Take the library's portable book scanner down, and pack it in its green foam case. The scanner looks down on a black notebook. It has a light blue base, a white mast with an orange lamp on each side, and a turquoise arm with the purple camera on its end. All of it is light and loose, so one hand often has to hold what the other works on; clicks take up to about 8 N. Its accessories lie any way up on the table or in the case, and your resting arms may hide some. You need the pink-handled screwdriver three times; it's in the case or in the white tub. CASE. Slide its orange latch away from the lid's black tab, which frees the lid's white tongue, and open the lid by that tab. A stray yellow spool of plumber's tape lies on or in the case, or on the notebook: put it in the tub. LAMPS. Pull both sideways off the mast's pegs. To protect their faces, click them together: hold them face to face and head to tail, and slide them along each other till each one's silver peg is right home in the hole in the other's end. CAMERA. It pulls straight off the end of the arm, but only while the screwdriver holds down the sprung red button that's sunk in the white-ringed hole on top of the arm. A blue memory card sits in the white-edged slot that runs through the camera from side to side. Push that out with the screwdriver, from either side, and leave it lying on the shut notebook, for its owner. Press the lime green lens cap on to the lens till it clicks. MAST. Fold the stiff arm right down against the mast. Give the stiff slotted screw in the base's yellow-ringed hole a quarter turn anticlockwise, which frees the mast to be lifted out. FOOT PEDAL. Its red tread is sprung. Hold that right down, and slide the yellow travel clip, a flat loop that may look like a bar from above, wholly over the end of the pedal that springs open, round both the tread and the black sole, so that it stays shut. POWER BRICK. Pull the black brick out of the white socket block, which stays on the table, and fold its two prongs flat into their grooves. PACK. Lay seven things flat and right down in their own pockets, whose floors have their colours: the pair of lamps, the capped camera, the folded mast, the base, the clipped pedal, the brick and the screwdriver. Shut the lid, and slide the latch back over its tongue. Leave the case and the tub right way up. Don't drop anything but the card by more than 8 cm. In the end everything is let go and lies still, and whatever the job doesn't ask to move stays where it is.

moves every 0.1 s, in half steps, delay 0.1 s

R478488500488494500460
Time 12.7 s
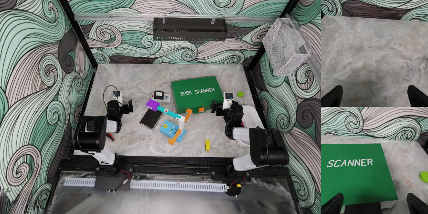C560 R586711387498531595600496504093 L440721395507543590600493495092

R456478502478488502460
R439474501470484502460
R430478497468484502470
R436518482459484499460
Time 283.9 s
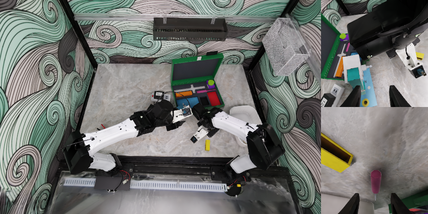C560 R565727347525595520439500579046 L525685346571558539526530408040

L474528546507452505500
L476534547505464505500
L479542542503472507500
L483546540501476508500
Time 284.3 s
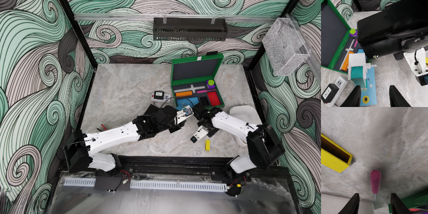C560 R565727347525595520439499579046 L525685348566556551539532414040

L482542536502478510500
L482534532501480508500
L481530528503482507500
L480528526501482508500
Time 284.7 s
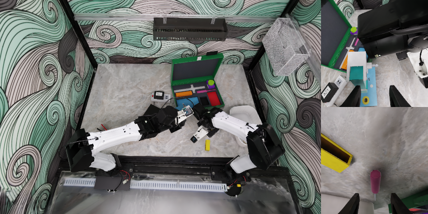C560 R565727347525595520439499579046 L525687349565556552541532414040

L480530526502482510500
L480528526502482510500
L482526522502484510500
L485518517501488506500
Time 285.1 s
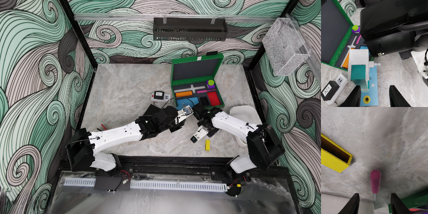C560 R565727347525595520439499579046 L524689351562557554544532416040

L490508510503492504500
L495502505
hold
hold
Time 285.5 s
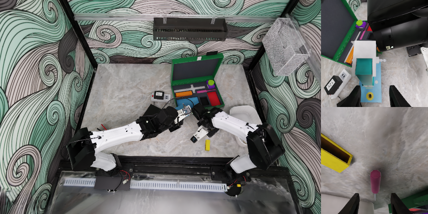C560 R565727347525595520439499579046 L522691353558558558547534419040

hold
L504500497
L504500497
L504500497
L504500497
hold
L502488500
L502478502
L506468501501504496500
L510458500505506493500
L514454499508508488500
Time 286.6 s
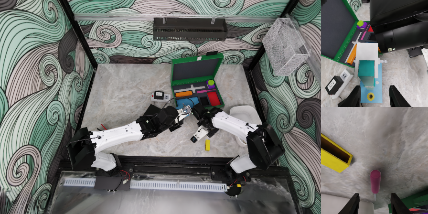C560 R565727347525595520439499579046 L522690353558557558547535419040

L516448499512510486500
L518438501515512481500
L518434499518512478500
L512442498515510481500
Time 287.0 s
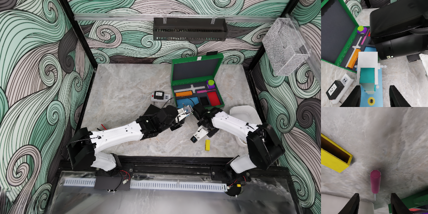C560 R565727347525595520439499579046 L525687353562553558546536419040

L508456499512508486500
L504468497506506491500
L500478498505504495500
L497482496503504495500
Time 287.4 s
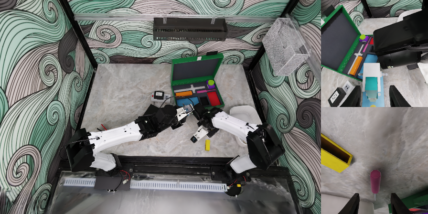C560 R565727347525595520439499579046 L526683353566547559546536419040

L497482496
L498484498
L498488500
L498494500
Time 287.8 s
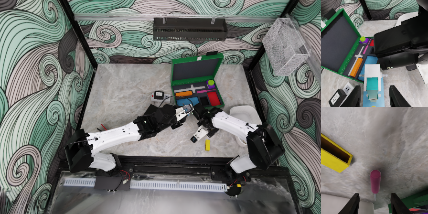C560 R565727347525595520439499579046 L526681353567545558546537419040

hold
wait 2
L505506505
L510508510
L515510514
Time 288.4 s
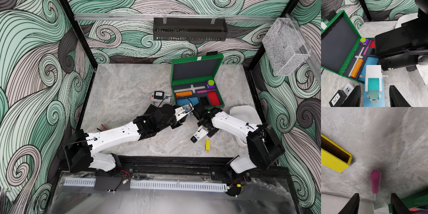C560 R565727347525595520439499579046 L526680353568545558546537419040

L514512512
L517514513
L519510513
L521510516
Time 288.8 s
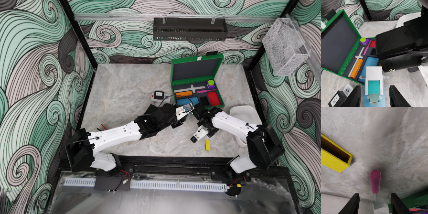C560 R565727347525595520439499579046 L527682354568545558546537419040

L521508516
L519500513
L516494509
L514490508
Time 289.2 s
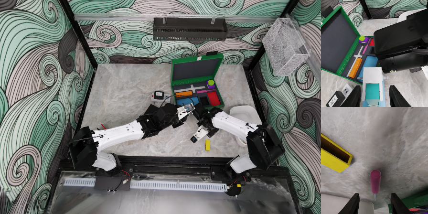C560 R565727347525595520439499579046 L528684355567546558545537419040

L514490508
L514490508
L514492508
L511494506
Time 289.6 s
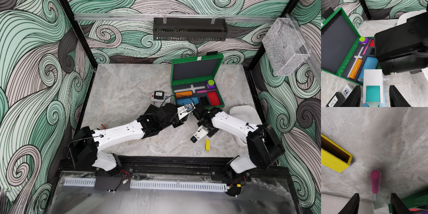C560 R565727347525595520439499579046 L529684356567545558545537419040

L505498503
hold
hold
hold
L500500500500500500471
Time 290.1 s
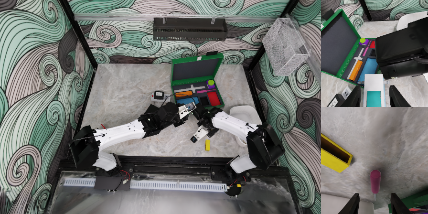C560 R565727347525595520439499579046 L530683356568545558546537419040

L500500500500500502471
L500502500498500502484
L502502498498502502488
L502502498498502500488
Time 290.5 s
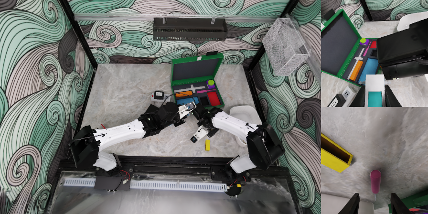C560 R565727347525595520439500579046 L530683357567545559546537419024

L500502498500502500488
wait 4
L491492494
L484482489
L477478486496494499490
L472472483493488497490
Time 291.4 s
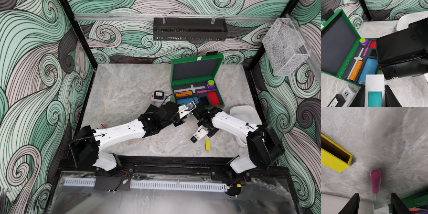C560 R565727347525595520439500579046 L529683356568546557545536418024

L472472491491476494490
L474472503490466490490
L477474508490458488490
L476476515489454486490
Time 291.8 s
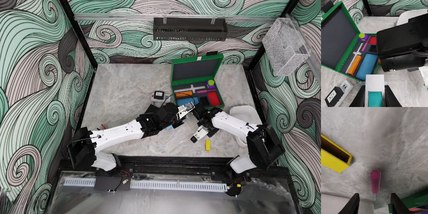C560 R565727347525595520439499579046 L527683354564550559550532419024

L475478517489452486490
L475480521489452486490
L477482520490450488490
L477486520490450488490
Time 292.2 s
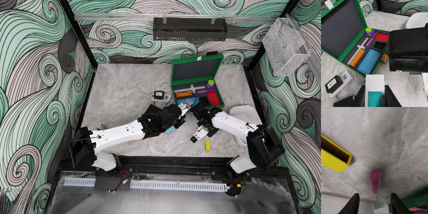C560 R565727347525595520439499579046 L525682355555552565564524427024

L475490519490450488490
L475486519489450486490
L477480517491452485490
L480480514491452485490
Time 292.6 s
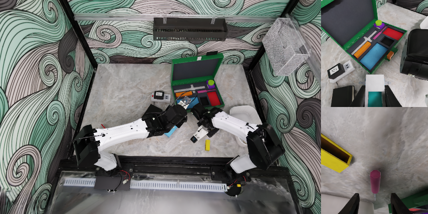C560 R565727347525595520439499579046 L523684357543557570577517439024

L480480514493452485490
L478478514493452485490
L476476515495450485490
L476476515495450485490
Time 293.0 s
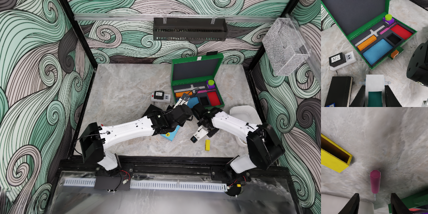C560 R565727347525595520439499579046 L522685358532562572587510452024

L474476515497450486490
L471478518497452486490
L472478515502460489490
L472478515502460491490
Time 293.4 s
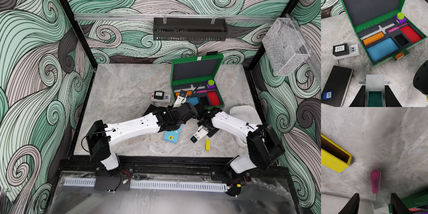C560 R565727347525595520439499579046 L521685359522566572595503469024

L474478513500458492490
L476478513503466493490
L477478508505474495490
L477478506508482499490
